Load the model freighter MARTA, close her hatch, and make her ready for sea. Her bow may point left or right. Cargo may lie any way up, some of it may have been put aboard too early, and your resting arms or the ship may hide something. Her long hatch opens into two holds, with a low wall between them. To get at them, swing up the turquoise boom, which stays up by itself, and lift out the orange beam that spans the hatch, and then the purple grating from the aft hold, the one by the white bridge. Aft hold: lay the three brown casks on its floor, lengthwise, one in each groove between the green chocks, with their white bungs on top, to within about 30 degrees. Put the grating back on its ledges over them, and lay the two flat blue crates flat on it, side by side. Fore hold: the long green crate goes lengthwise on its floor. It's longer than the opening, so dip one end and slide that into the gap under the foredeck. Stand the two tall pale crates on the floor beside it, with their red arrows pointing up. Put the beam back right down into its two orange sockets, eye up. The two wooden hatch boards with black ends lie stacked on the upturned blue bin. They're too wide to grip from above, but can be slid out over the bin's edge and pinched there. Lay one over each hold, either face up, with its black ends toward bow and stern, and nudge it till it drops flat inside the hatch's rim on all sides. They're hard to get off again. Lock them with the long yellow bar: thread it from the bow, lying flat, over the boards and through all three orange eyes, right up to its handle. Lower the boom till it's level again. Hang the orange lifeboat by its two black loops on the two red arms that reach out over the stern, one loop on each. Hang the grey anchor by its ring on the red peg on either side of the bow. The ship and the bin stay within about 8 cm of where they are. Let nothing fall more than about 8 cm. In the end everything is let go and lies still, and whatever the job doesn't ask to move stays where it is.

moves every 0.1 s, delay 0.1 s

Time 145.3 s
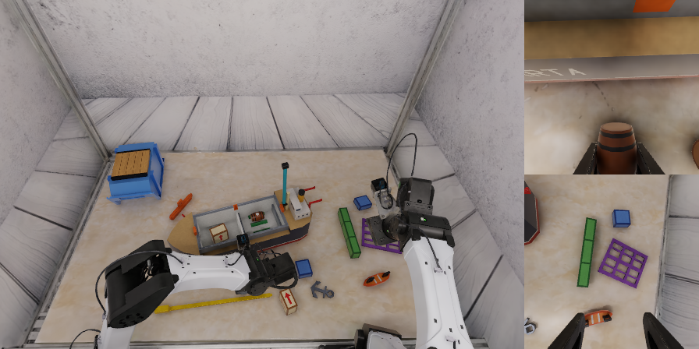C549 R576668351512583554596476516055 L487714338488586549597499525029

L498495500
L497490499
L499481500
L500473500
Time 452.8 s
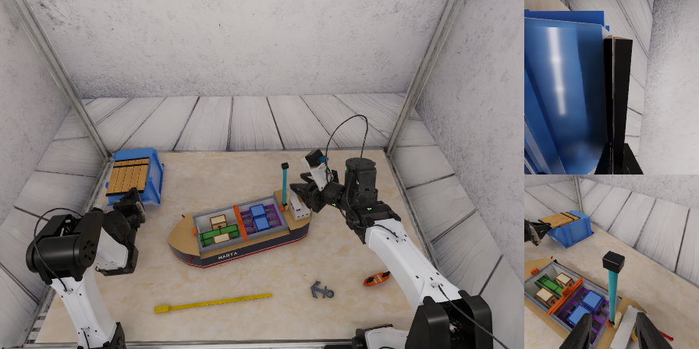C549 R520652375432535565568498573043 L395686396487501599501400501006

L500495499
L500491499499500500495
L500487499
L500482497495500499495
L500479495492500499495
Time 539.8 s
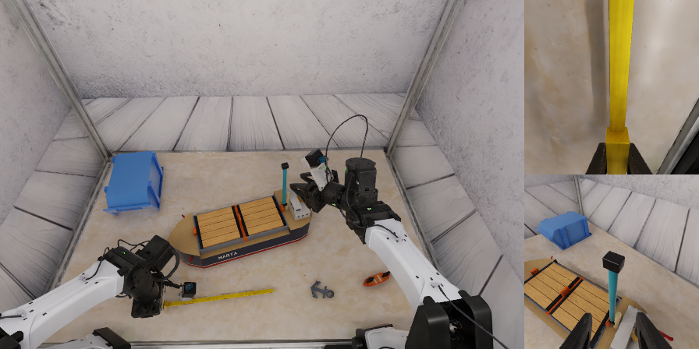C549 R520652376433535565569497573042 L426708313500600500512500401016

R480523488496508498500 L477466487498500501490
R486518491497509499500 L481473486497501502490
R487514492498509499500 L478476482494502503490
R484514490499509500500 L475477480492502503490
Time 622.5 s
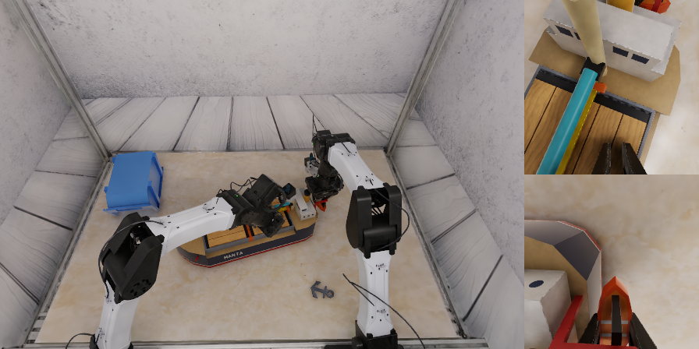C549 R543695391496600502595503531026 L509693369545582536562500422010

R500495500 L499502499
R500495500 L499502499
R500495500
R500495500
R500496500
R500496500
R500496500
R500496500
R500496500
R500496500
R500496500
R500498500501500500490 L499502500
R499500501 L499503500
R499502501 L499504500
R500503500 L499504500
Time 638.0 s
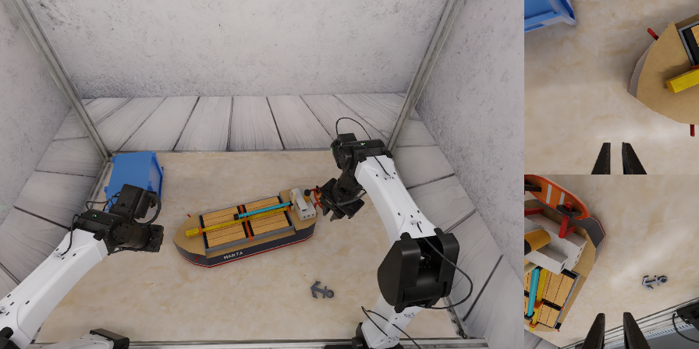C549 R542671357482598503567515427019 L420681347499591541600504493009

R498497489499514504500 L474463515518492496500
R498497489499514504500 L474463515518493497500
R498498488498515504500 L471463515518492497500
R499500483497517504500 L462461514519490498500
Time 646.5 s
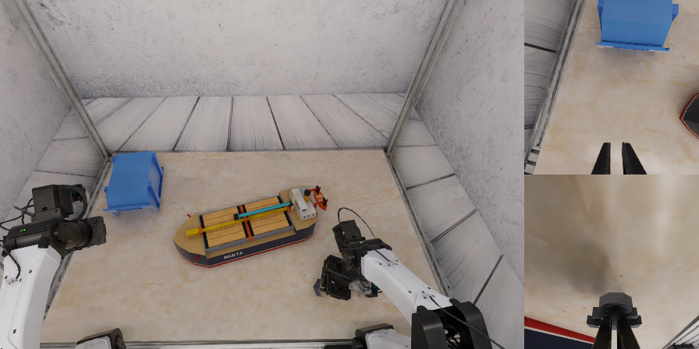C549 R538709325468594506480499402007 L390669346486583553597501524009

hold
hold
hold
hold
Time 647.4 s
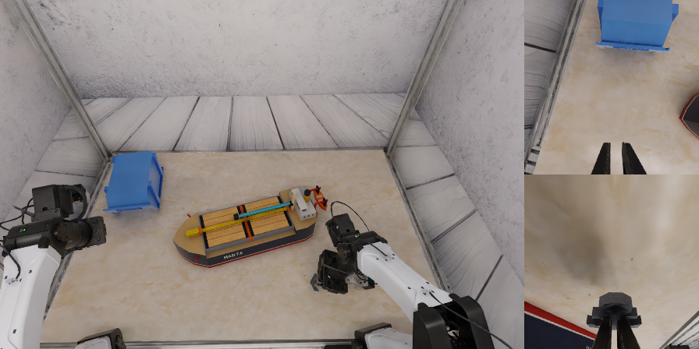C549 R534704330473596506491504400007 L390669346486583553597501524009

R479485513501484480493
R479485510499485479493
R483488506494488478493
R488490502490490477493
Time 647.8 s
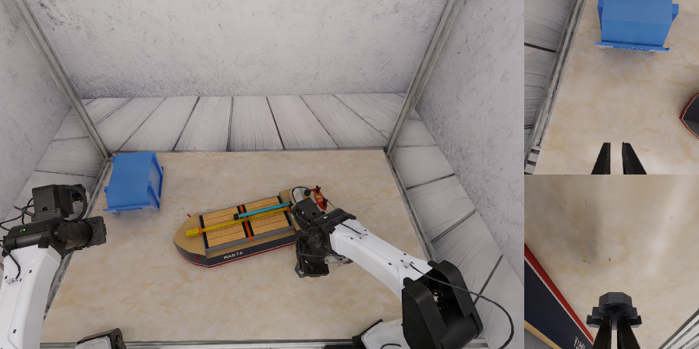C549 R522697335487599504513506401007 L390669346486583553597501524009

R494494498486492476493
R498495495483493474493
R495495495484491474493
R491494496487490474493
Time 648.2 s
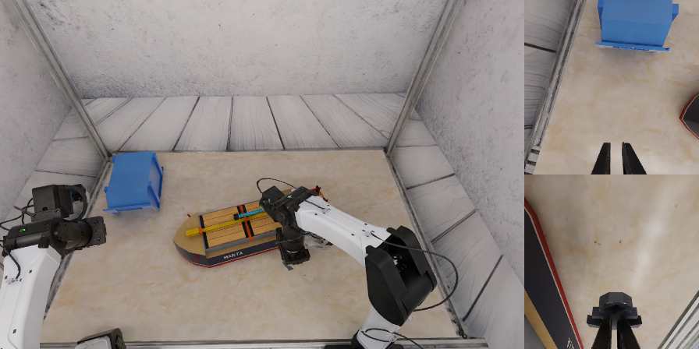C549 R515694339507600493522492403007 L390669346486583553597501524009

R485492497493487478493
R481490498499486482493
R487492497501488486493
R484493500506488490493
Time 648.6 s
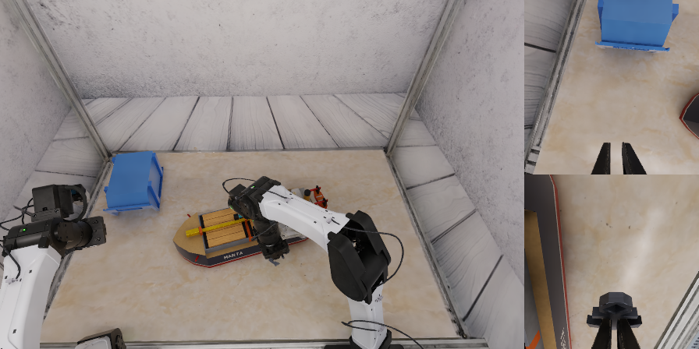C549 R504690340520598495535488407007 L390669346486583553597501524009

R480494503511488492493
R484497503510490494493
R480498505513489496493
R477499509516489498493
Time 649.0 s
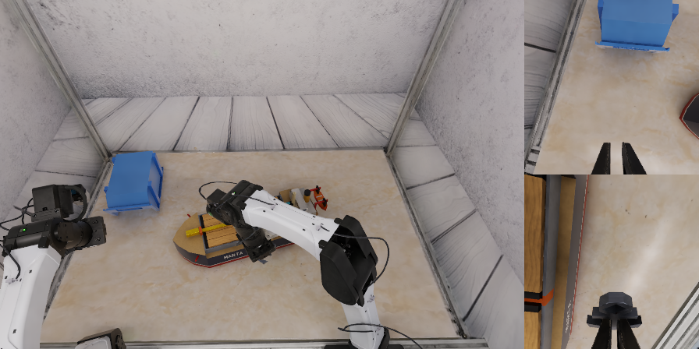C549 R496687339522597507546496412007 L390669346486583553597501524009

R469498512518486498493
R463497513519484498493
R459498514518482494493
R459502514516481489493
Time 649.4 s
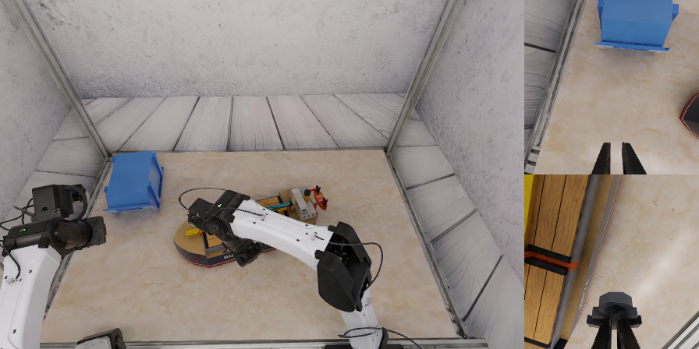C549 R485684340517595525559511420007 L390669346486583553597501524009

R471505513512486488493
R475506509511486486493
R476504507511486484493
R477503506510486485493
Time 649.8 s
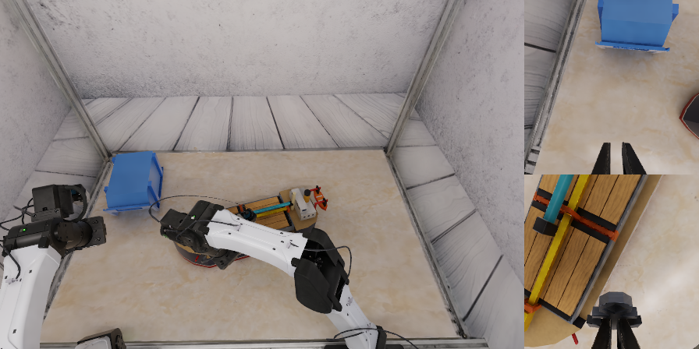C549 R472684343518591539570516430007 L390669346486583553597501524009

R472505502511485486493
R472506500513485487493
R474504502513487489493
R471505499516485489493
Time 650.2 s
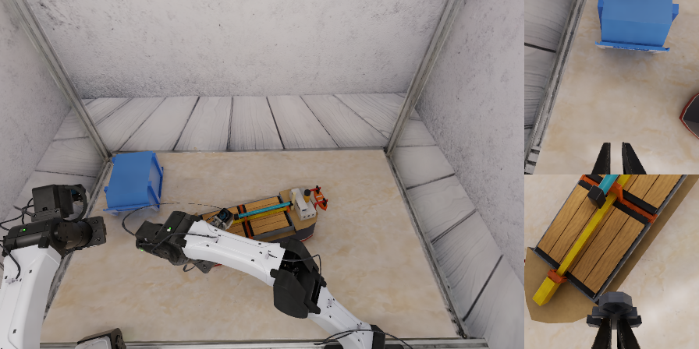C549 R460684341516585550580519443007 L390669346486583553597501524009

R468506498519484490493
R477506500516487491493
R477512498516486490493
R478517498516486488493
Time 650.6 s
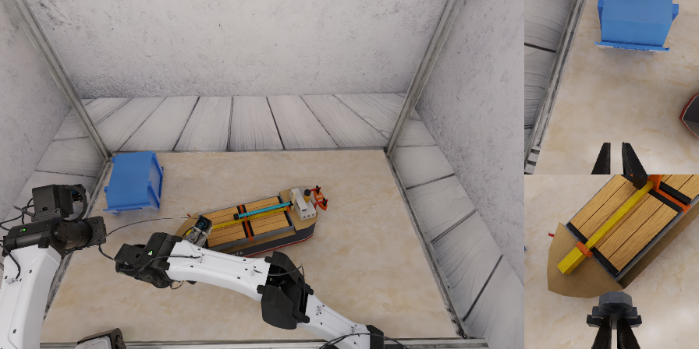C549 R452684338512577562588521458007 L390669346486583553597501524009

R478526497516484485493
R479537496516484482493
R488541494514485482493
R495537496513487485493
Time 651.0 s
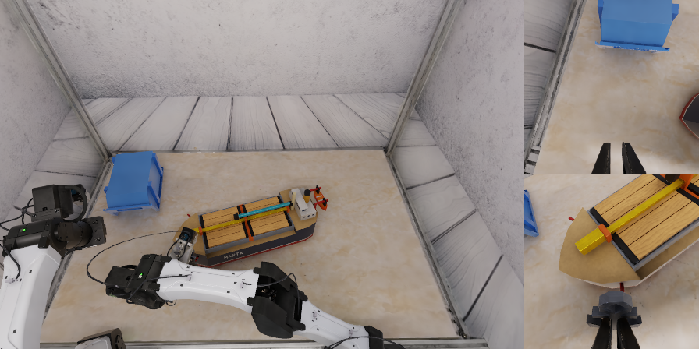C549 R446692335510569572596514474007 L390669346486583553597501524009

R500531498511490488493
R498518501510492493493
R498506503509494497493
R500503504508495498493
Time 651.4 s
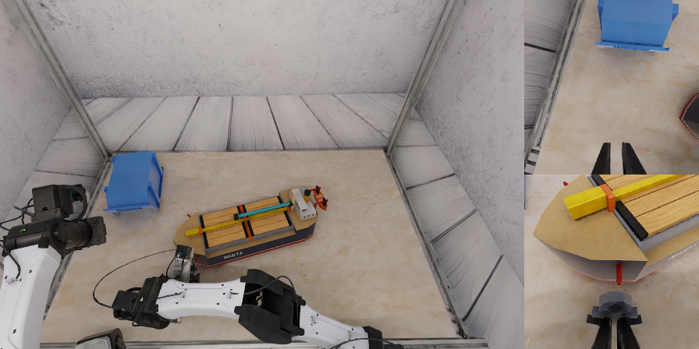C549 R448703333512564576598503482007 L390669346486583553597501524009

R503500505508496498493
R502497505507496499493
R501494505507496500493
R501492507507497500493
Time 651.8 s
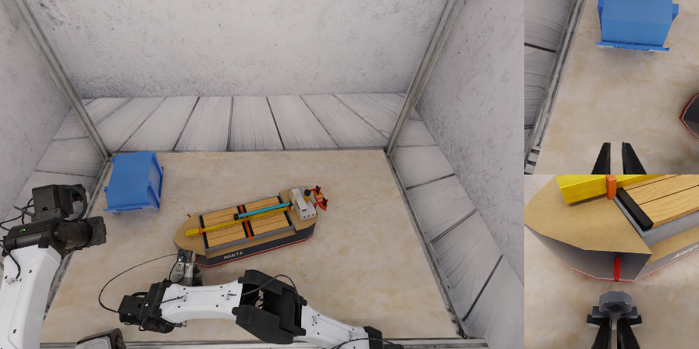C549 R449706333511562578599501485007 L390669346486583553597501524009

R501492510506498500493
R501491510506499500493
R502491508505499500493
R502491506505499500493
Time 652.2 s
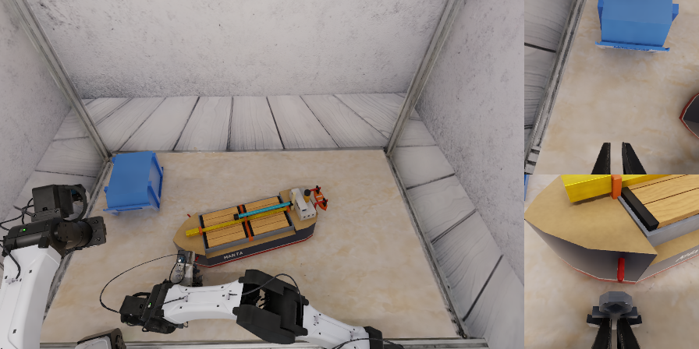C549 R448706334509561578599501488007 L390669346486583553597501524009

R503491506505500500493
R503491506505500500493
R503491506505500500493
R503492505504500500493
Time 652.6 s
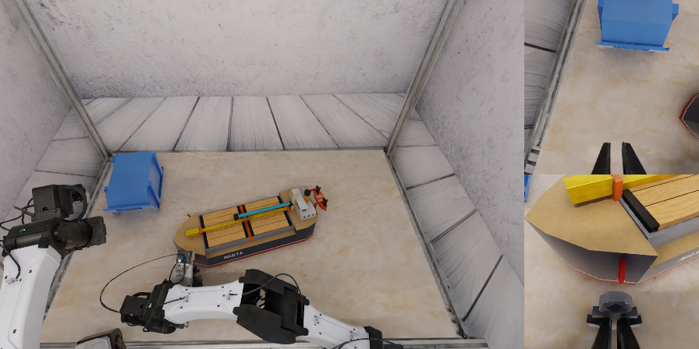C549 R449706334509560580599501488007 L390669346486583553597501524009

R501494504503500500493
R501497503
R501500502
R501502501
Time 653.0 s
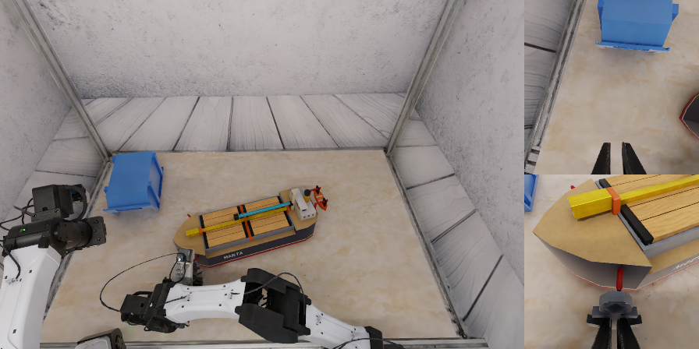C549 R449704335509558581599502488007 L390669346486583553597501524009

hold
R501502499
hold
hold
hold
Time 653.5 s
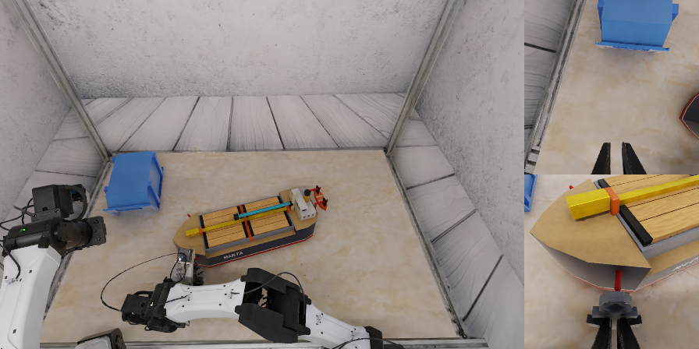C549 R449704335509558581599502488007 L390669346486583553597501524009

hold
R500501501
R500501503
R501502506
R501502508
R501502508
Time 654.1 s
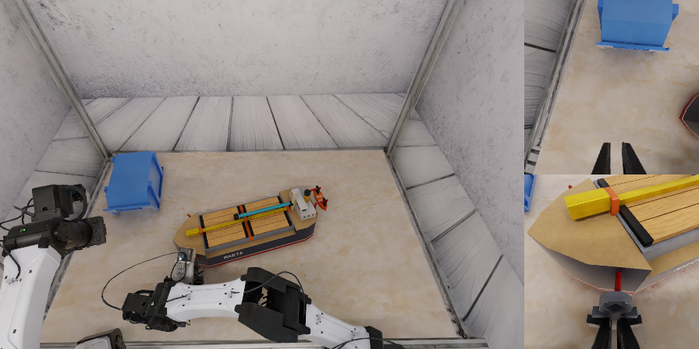C549 R450705337509557581599501488007 L390669346486583553597501524009

R500501507
R500500506
R500500506
R500500505
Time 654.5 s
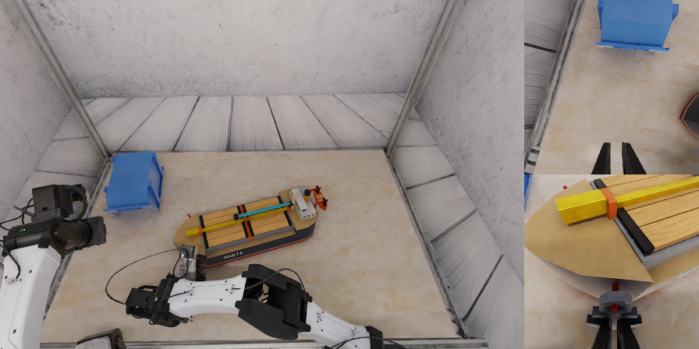C549 R450705339510557581599501488007 L390669346486583553597501524009

R499500505
R499500502
hold
R498501500
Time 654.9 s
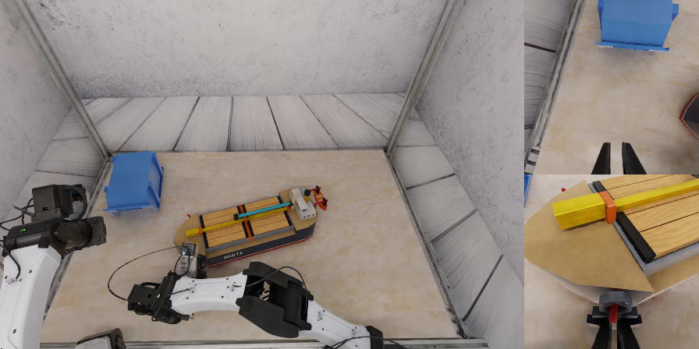C549 R451706340509557581599501488007 L390669346486583553597501524009

R498503500
R498503500
R499503500
R499502500
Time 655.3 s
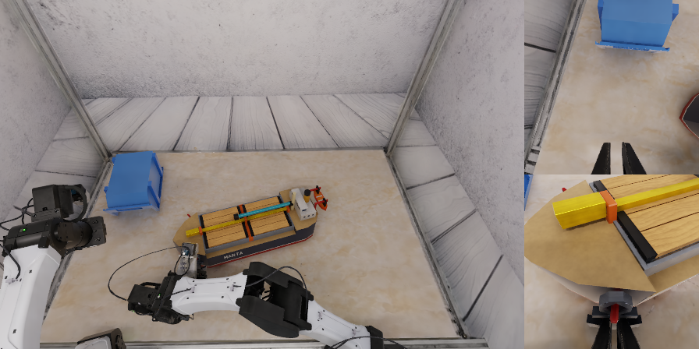C549 R450706340509557582599502488007 L390669346486583553597501524009

R499502500
R499502500
R499502499
R499502500
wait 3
R500502499
R500502499
R500502499
R500502499500500500514
R500501499500500500510
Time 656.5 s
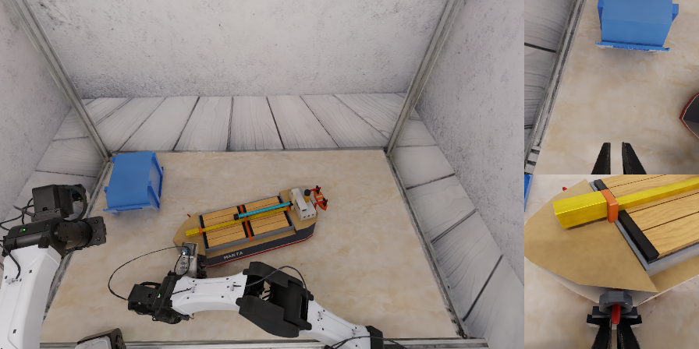C549 R450706340509558581599502488008 L390669346486583553597501524009

R500501499500500500507
hold
hold
hold
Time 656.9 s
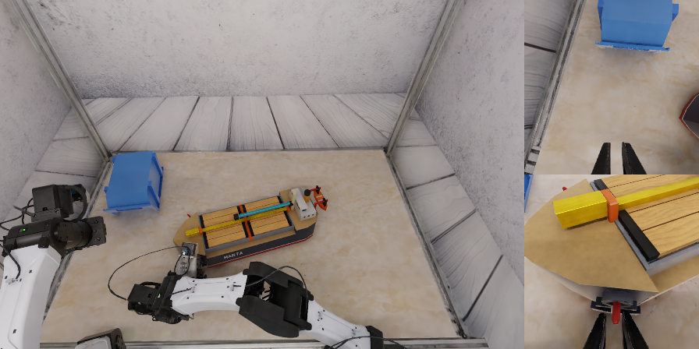C549 R450706340509558581599502488016 L390669346486583553597501524009

R500498495
R500494491
R499488485
R498483481
R503478480498502501500
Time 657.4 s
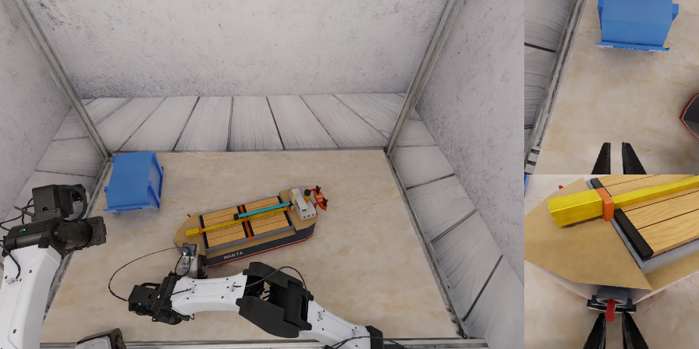C549 R451705339510558581599501488016 L390669346486583553597501524009

R510477483496504501500
R528480491493508500500
R538478497491510501500
R541479500490510502500
